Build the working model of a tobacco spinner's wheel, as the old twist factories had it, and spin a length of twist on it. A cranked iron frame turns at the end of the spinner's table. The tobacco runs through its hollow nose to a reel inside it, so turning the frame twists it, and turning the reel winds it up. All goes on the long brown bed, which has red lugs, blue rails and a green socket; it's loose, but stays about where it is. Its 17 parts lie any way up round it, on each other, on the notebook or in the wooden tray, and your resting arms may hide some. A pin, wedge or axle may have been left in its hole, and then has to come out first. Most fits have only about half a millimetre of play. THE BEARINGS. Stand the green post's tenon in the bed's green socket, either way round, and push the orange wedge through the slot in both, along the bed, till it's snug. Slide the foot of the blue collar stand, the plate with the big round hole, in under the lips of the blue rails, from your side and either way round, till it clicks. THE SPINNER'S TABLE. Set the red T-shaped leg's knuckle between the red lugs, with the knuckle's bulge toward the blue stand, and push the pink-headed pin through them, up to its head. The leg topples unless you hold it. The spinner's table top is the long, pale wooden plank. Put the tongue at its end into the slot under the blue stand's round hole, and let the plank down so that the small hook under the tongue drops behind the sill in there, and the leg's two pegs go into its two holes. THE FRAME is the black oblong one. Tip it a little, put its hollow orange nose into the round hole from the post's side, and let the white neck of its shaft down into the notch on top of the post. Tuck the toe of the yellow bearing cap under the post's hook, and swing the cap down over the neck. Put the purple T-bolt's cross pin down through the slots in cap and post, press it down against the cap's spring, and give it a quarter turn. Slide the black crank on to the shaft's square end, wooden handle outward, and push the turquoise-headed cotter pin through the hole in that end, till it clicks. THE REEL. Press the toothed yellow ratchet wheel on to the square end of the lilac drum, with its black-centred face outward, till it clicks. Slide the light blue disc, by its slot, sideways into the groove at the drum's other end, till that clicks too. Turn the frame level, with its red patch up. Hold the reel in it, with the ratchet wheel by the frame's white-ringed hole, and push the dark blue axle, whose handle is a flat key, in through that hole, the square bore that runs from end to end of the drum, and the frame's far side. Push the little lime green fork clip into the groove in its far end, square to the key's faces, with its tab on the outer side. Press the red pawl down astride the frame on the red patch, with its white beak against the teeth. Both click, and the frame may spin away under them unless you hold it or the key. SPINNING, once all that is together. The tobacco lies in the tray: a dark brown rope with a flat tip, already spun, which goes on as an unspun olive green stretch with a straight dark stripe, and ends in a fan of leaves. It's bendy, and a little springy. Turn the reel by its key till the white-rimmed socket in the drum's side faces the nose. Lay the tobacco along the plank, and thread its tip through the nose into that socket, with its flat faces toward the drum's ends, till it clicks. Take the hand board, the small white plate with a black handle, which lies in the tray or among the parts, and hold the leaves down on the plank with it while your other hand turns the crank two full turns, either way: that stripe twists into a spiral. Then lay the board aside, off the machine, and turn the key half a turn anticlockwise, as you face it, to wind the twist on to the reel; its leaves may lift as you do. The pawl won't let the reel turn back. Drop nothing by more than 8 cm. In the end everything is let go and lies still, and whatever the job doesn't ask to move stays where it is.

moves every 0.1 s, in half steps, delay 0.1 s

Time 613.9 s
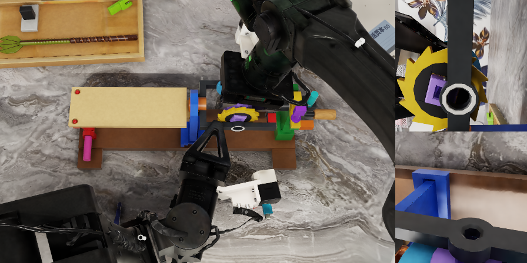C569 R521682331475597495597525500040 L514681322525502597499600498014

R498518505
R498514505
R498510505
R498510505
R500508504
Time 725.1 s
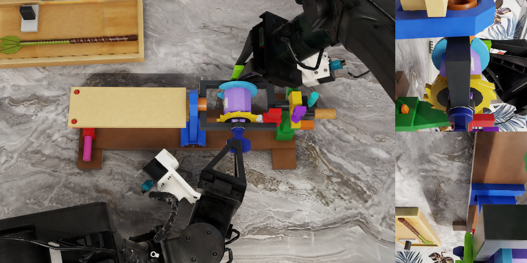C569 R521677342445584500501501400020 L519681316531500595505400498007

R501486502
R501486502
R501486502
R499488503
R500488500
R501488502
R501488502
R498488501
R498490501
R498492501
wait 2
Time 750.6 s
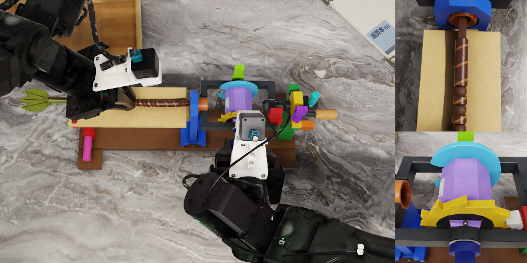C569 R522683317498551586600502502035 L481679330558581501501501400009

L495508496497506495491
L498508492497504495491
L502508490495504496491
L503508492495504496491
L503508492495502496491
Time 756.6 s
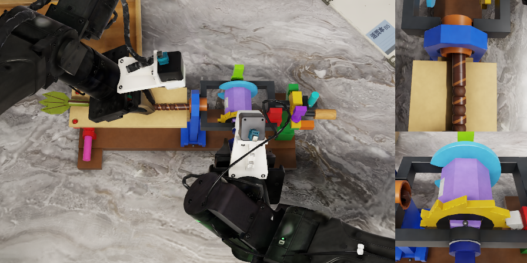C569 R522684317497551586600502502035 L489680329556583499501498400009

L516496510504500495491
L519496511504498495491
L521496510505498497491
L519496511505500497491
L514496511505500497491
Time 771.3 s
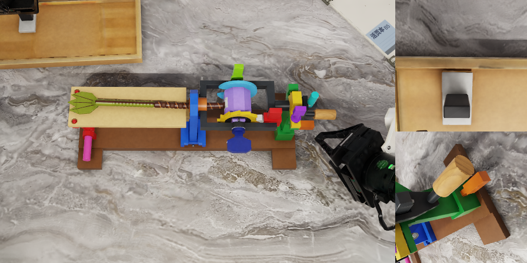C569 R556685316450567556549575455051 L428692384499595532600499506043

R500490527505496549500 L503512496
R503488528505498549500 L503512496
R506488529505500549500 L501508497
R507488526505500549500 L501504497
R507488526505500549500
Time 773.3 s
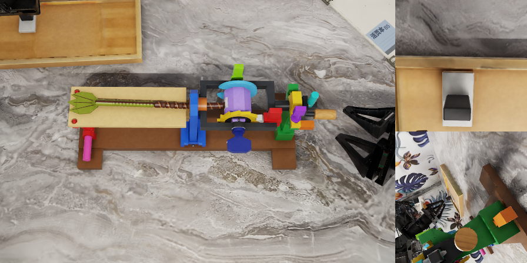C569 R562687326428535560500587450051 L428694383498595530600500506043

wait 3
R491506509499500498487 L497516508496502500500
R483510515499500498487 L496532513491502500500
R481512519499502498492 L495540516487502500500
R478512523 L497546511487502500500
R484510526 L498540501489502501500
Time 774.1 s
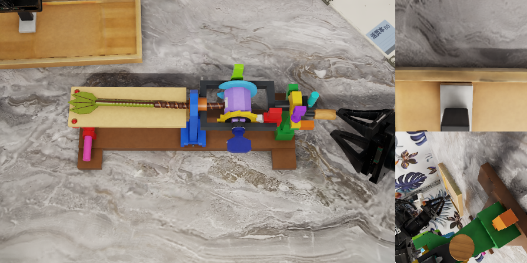C569 R560688327427535559500586449039 L428697386498596529600500506043

R487508527503504496500 L498528496493502499500
R490506525503504496500 L498520501
R494502519504504495500 L498518501
R494502519504504495500 L498518501
R491504518503504496500 L498518501
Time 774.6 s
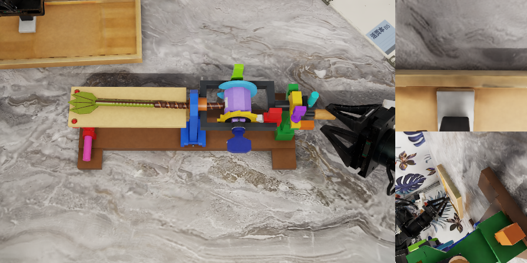C569 R557690331427535559500586449039 L428700386498597526600501505043

R489506519 L498518501
R490504516 L498516501
R496502513503504496500 L499510503
R499500512503504496500 L497500504
R500500509502504495500 L496494506
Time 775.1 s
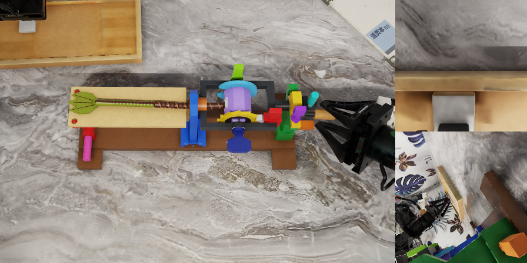C569 R555691332427535559499586449039 L428703385499597524600500504043

R501502506 L498492505
R500502504 L498494505
R500500504
hold
hold
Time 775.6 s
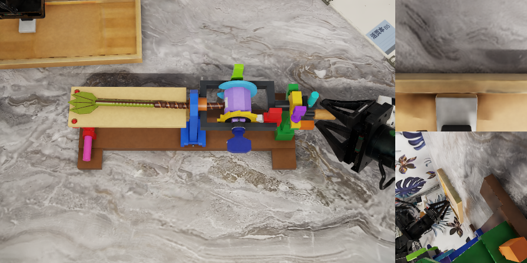C569 R555691333429536560500586449039 L428702386499597525600500505043

hold
R501496502
R498496501
R498496501
R498496501
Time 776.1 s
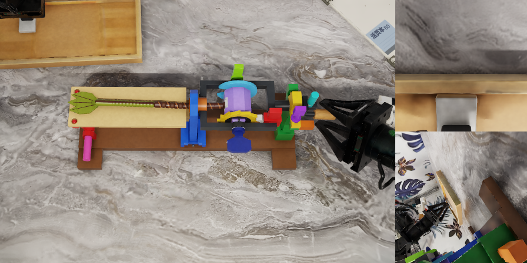C569 R555691333429536560500586449039 L428702386499597525600500505043

R500496500
hold
hold
hold
hold
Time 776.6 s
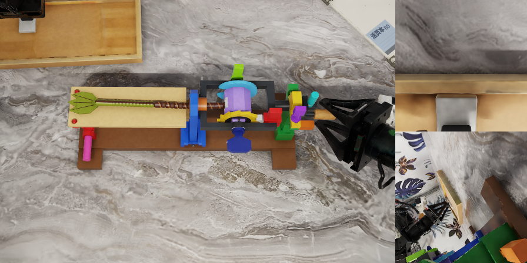C569 R555691333429536561500586449039 L428702386499597525600500505043

L500500500500500500460
L500500500500500500460
L500500500500500500478
L500500500500500500480
L502500499500500500480
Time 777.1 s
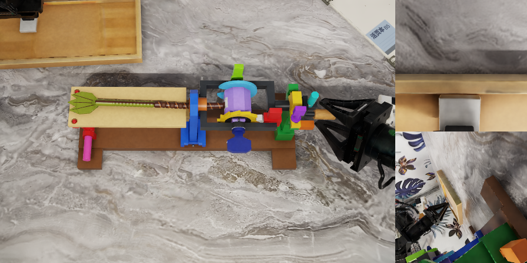C569 R555691333429536561500586449039 L428702386499597525600500505021

L500500500500500500480
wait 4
L502470495
L502440490
L508422471
L516414452
L525420426
L535418415
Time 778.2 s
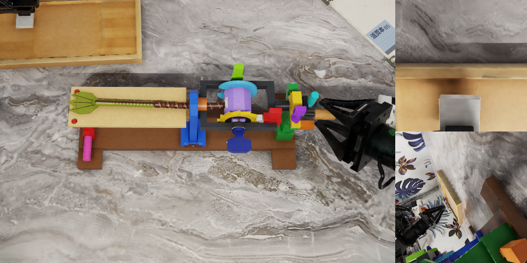C569 R555691333429536561501586449039 L428696383499597524600500505021

L544426415501502502490
L546434418
L542442420
L534448422
L533444425505496502490
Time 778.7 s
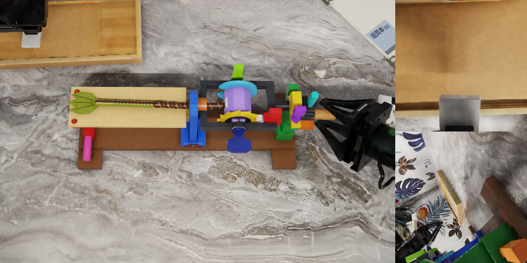C569 R555691333429536561501586449039 L436686367500598521600499501021

L533442425507496501490
L532446423505496502490
L531446421505496502490
L531450416504496503490
L528454414
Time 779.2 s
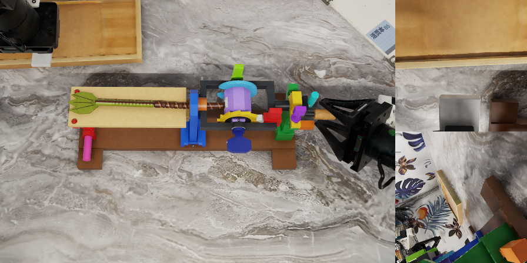C569 R555691333429536561501586449039 L444678354502597523600498500021

L528456409500496504490
L527458408498494505490
L523462405497494504490
L522466403497494504490
L520472402498494505490
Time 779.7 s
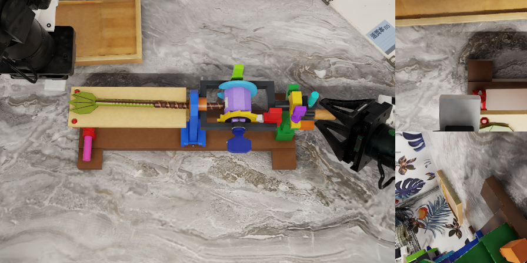C569 R555691333429536561501586449039 L453671340503597524600497498021

L518476408498494505490
L508482428498494505490
L502486438498492505490
L498492445499492507490
L498494445499494507490
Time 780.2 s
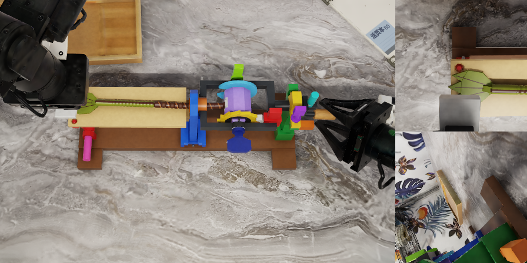C569 R555691333429536561501586449039 L459667328503597523600497498021

L499490449501494506490
L493490456501494506490
L492492462501494506490
L488494463501494506490
L488494463501494506490
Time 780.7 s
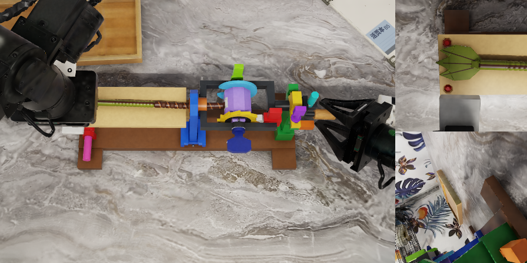C569 R555691333429536561501586449039 L462666322503597523600498498021

L489492465501496506490
L490492467501496506490
L486494473501496506490
L484496477501496506490
L481496481503496505490
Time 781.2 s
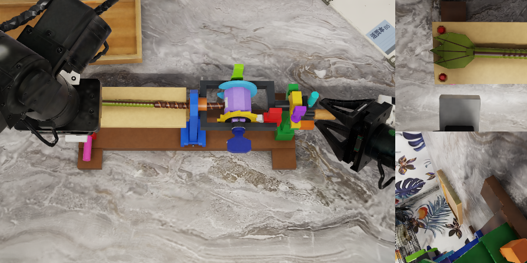C569 R555691333429536561501586449039 L463666319503597523600498498021

L481496481503496505490
L482496482503496505490
L483494484503496505490
L486496487
L490498489
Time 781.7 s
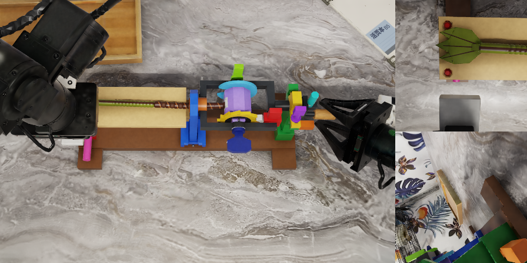C569 R555691333429536561501586449039 L462665318501597524600499500021

L495502494
L496502497
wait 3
L501506524
L501512549
L503518572
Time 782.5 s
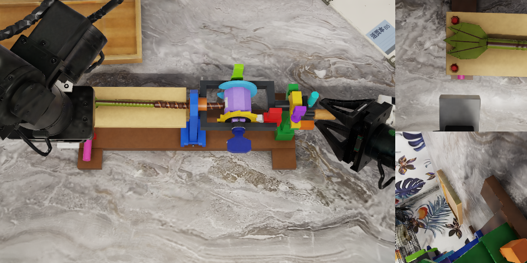C569 R555691333429536561501586449039 L460666317499597523600501501021

L506516587
L512506571504506494490
L514506558505508493490
L515508551504506494490
L515512546503506492490
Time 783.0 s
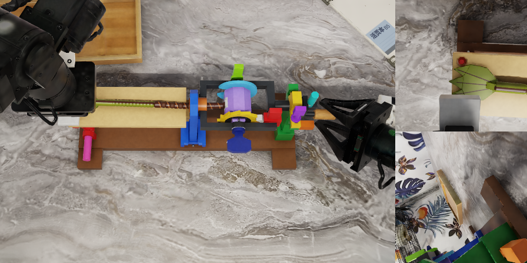C569 R555691333429536561501586449039 L459670328497597522600503502021

L516518539503504492490
L515518528503504492490
L514518522504504494490
L511526517500504496490
L509530513
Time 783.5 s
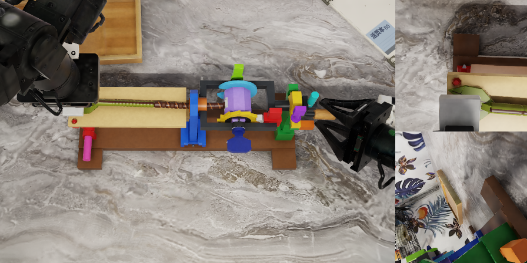C569 R555691333429536561501586449039 L460672331498597524600502501021

L509530513
L509528513
L508522512
L508518512
L508514512
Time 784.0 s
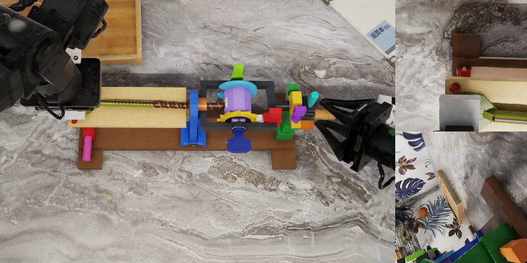C569 R555691333429536561501586449039 L460675331498597524600502501021

L508512512
L508512512
L507512510
L506510508
L505506506
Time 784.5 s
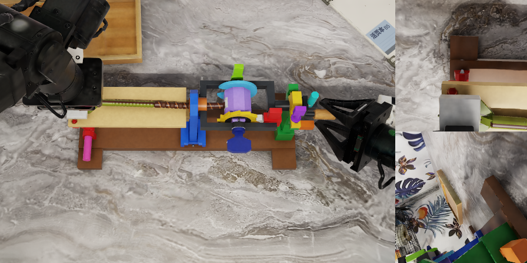C569 R555691333429536561501586449039 L461676332499597523600501500021

L504502503
hold
hold
hold
hold
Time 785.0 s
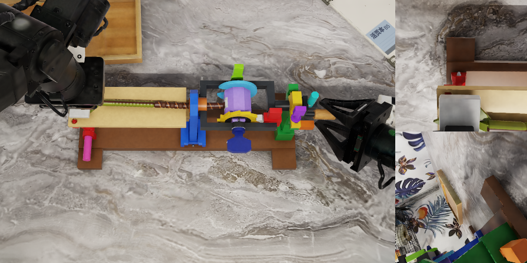C569 R555691333429536561501586449039 L461676333500597523600500499021

L498498501
L496502500
L496506500
L496508500
L497512499
L500510500
L500512500
L499514498
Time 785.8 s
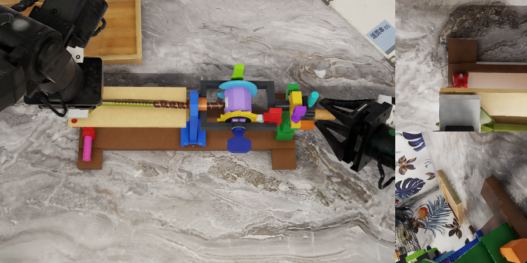C569 R555691333429536561501586449039 L461677333500597523600500500021

L499516498
L499516498
L499516498
L499518498
L499518498
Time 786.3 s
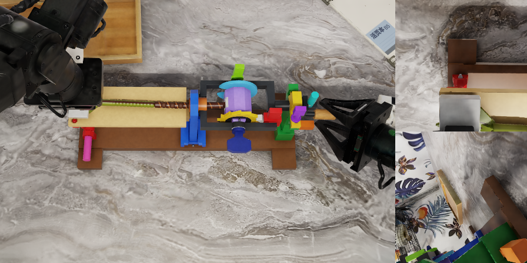C569 R555691333429536561501586449039 L461677333501597524600500500021

L499518498
L499520498
L499520498
L499520498
L499520498
L499520498
L499522498
L499522498
L499522498
L499522498
L499522498
L499522498
L499522498
L499524498
L499524498
R501500502500500500495 L499524498
R500500500500500500495 L499524498
R500500500500500500495 L499524498
R500500500500500500495 L499524498
R500500500500500500495 L499524498
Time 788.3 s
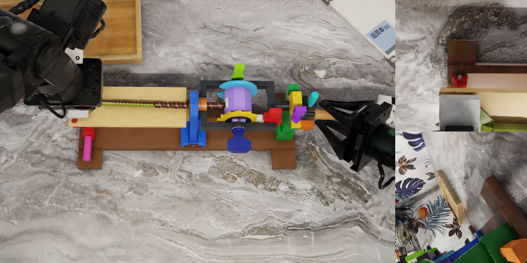C569 R555691333429536561501586449032 L461677333501597525600499499021

R500500500500500500495 L499524498
R500500500500500500495 L499524498
R500500500500500500495 L499524498
R500500500500500500495 L499524498
R500500500500500500495 L499524498
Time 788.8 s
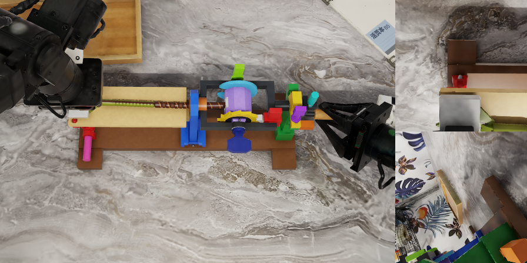C569 R555691333429536561501586449024 L461677333501597525600499499021

R500500500500500500495 L499524498
R500500500500500500495 L499526498
R500500500500500500495 L499526498
R500500500500500500495 L499526498
R500500500500500500495 L499526498
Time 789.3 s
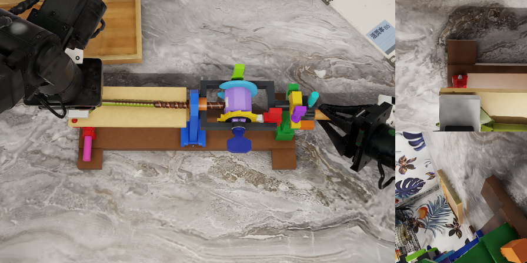C569 R555691333429536561501586449017 L461677333501597525600499499021

R500500500500500500495 L499526498
R500500500500500500508 L499524498
L499524498
L499524498
L499524498
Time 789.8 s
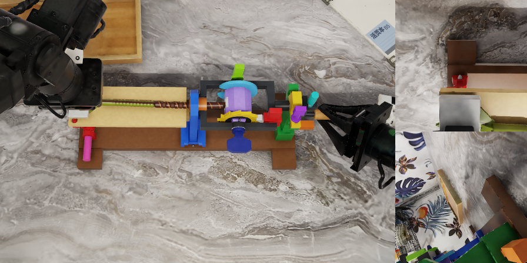C569 R555691333429536561501586450016 L461677333501597525600499499021

L499524498
L499526498
L499526498
L499526498
L499526498
R502498495 L499526498
R502498490 L499526498
R502496483 L499526498
R501494479 L499526498
R500494478 L499524498
R499492476 L499524498
R499490476 L499526498
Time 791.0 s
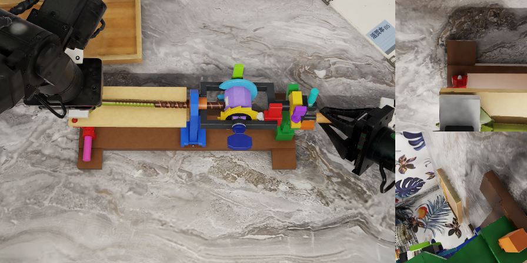C569 R555690331429536561501586449016 L461677333501597525600499499021

R498490479 L499526498
R499488480 L499526498
R497486481 L499526498
R497482481 L499526498
R498484483 L499526498
